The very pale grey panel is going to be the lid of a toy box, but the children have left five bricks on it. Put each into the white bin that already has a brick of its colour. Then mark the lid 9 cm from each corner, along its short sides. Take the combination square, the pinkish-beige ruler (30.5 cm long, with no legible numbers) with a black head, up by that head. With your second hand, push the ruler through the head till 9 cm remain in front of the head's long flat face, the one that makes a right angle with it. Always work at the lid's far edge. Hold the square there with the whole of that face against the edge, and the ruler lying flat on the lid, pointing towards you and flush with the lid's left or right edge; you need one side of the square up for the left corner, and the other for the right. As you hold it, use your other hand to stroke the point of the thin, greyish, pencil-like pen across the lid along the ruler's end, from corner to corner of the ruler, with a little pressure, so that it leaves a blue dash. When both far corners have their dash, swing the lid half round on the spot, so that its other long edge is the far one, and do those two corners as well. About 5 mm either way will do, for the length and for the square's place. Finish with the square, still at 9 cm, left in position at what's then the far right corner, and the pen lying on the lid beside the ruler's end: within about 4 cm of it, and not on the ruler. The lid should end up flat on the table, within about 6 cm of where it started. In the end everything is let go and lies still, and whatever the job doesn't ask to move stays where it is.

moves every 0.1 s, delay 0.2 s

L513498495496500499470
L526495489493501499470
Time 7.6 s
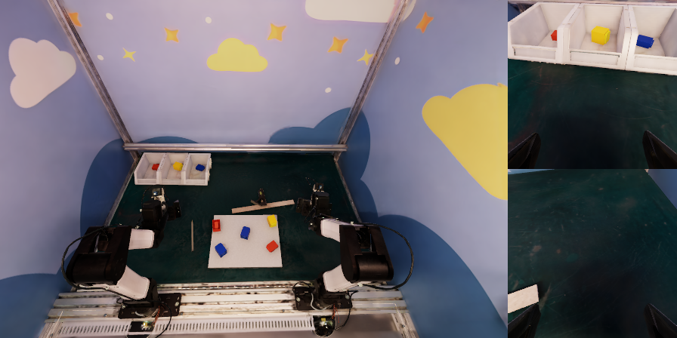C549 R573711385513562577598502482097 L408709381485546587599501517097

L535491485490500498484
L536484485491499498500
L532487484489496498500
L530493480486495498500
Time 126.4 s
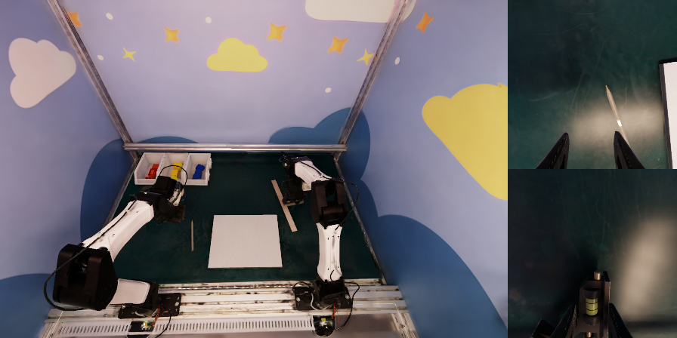C549 R559718391518598497517494402028 L428700359505594533599500486043

R506487501507507500490
R504487503507504500490
R504488502505503500490
R504490501504502500490
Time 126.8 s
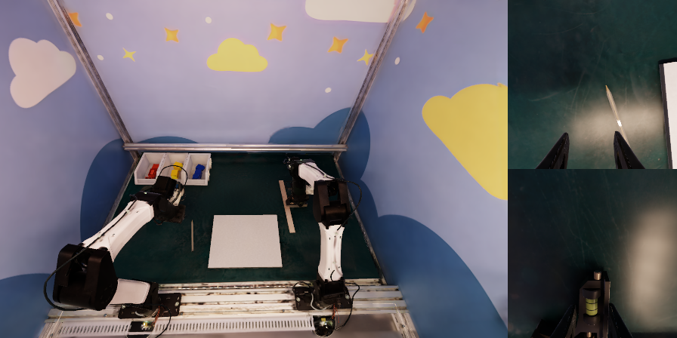C549 R561720390518598496506495400028 L428700359505594533599500486043

R504493500503502500490
R503495499
R504498497
R504498496
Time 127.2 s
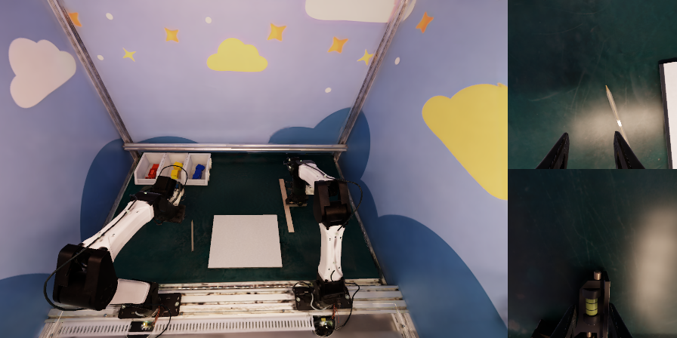C549 R561721391518598499505499400028 L428700359505594533599500486043

R504498495
R504498494
R504498493
R504498493
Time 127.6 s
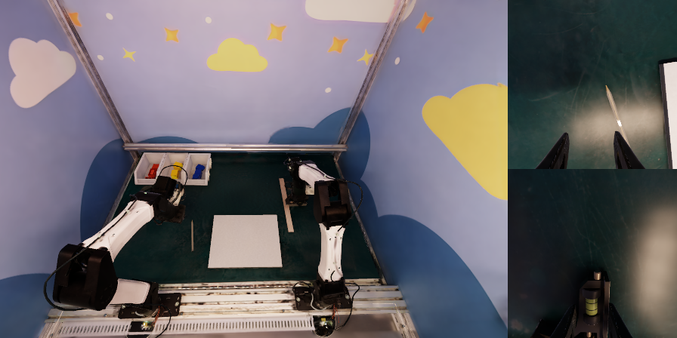C549 R561721392517598501505500400028 L428700359505594533599500486043

R504498493
R504498494
R504498495
R503498495
R503498496
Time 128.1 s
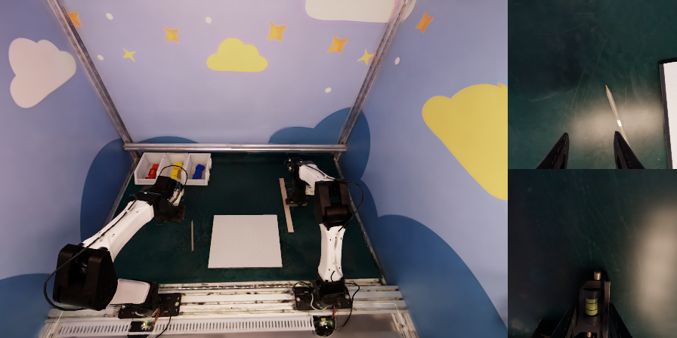C549 R561721392517598502505501400028 L428700359505594533599500486043

R503498497
R502498497
R501498499
R500498499
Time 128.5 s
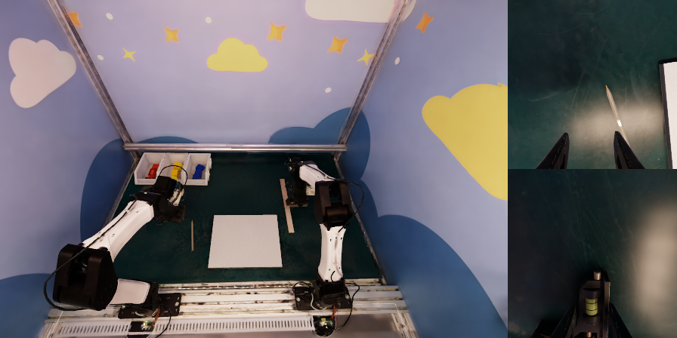C549 R562721391518598500504500400028 L428700359505594533599500486043

R500498499
R500498499
R500498499
R500498499
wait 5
R499499502
R499499502
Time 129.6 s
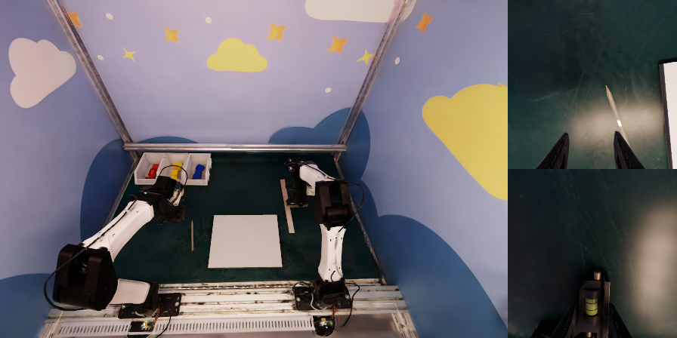C549 R562721390518598499504499400028 L428700359505594533599500486043

R499499502
R499499502501499500528
R499499502501499500528
R499499502501499500525
R499499505
R499499506
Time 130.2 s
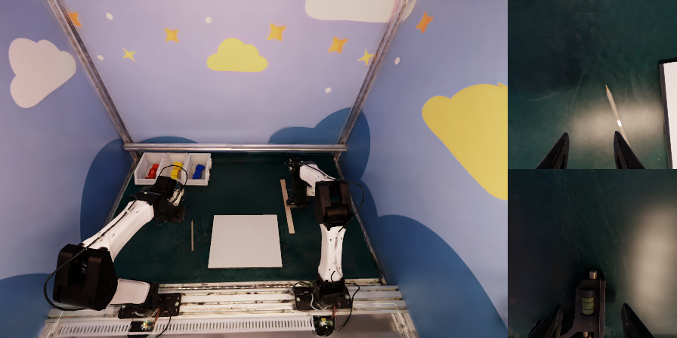C549 R562721389518598498504497400055 L428700359505594533599500486043

R499500506
R499500506
R499500505
R499500503
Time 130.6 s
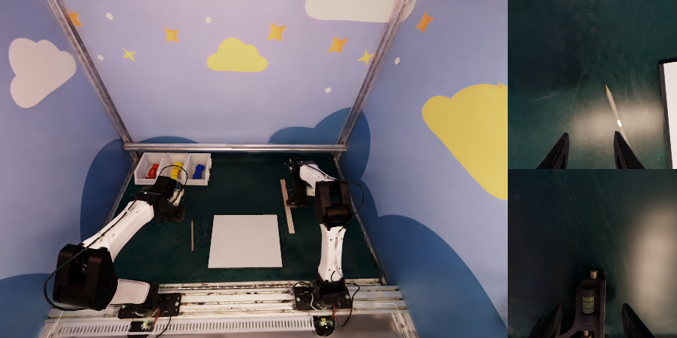C549 R562721390518598499504498400055 L428700359505594533599500486043

R499487502
R500474501
R500467501500495501500
R501466499499490502500
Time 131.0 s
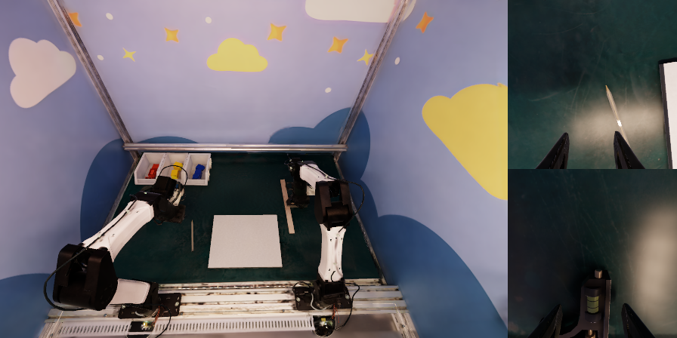C549 R562719391518598500504499400055 L428700359505594533599500486043

R501478495497483503500
R501491493495477504500
R500498494495474505500
R499501494495472506500
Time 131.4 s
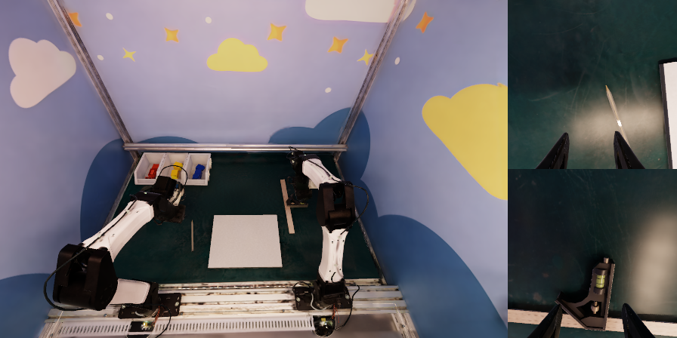C549 R562710392517598504514502401055 L428700359505594533599500486043

R497502495496471507500
R497501496496470508500
R496501499497470508500
R496501500498470508500
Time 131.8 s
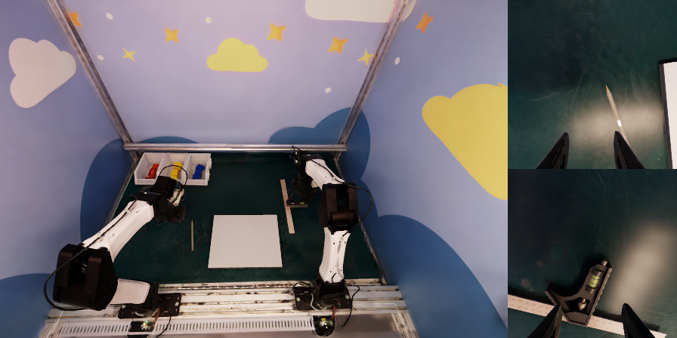C549 R564709390512599503542498409055 L428700359505594533599500486043

R495501499498470508500
R495500499498469508500
R496500499498469508500
R496500499498469508500
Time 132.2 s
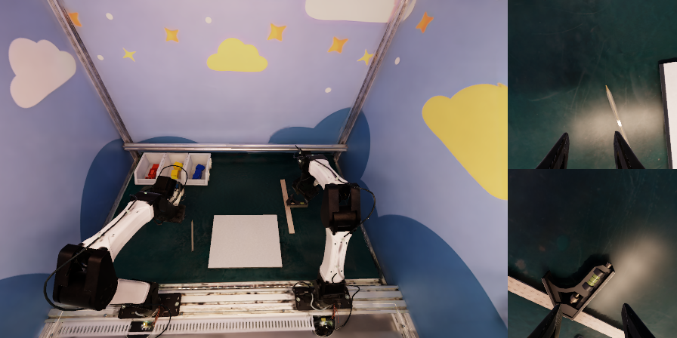C549 R564709390506600503563499423055 L428700359505594533599500486043

R495499499498470509500
R495499499498470509500
R495498500498470509500
R495499500498469509500
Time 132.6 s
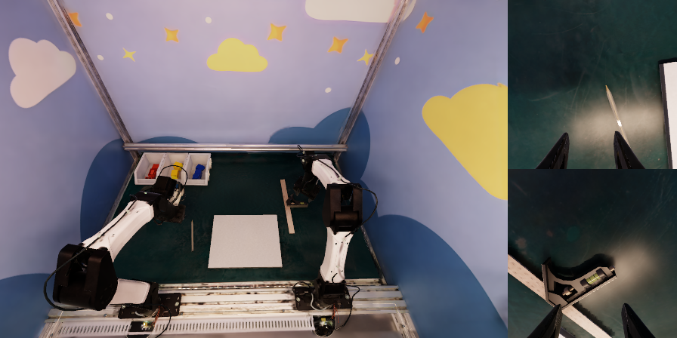C549 R564709390500600502583501444055 L428700359505594533599500486043

R494501499498469508500
R494504498497469508500
R494507498497470508500
R495508498498470509500
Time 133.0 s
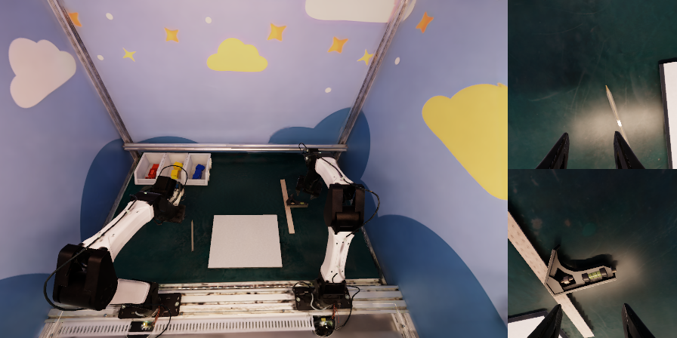C549 R565706390494600502596506473055 L428700359505594533599500486043

R495510498498470509500
R495511498499470509500
R494510499500470509500
R494510499501470509500
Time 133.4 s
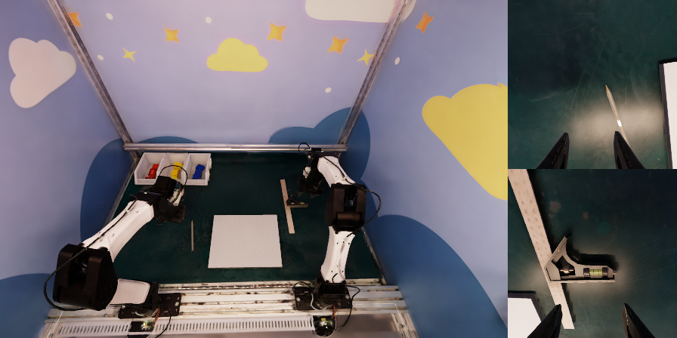C549 R565705390490599501599510501055 L428700359505594533599500486043

R494509499502470509500
R494509499503470509500
R493509499504470510500
R493509499505471510500
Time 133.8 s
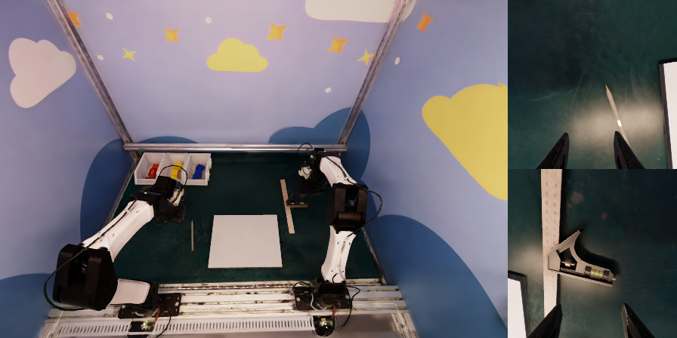C549 R565705390486599501596514525055 L428700359505594533599500486043

R493508499506471510500
R493506499507471510500
R492503500508471511500
R492502500508471511500
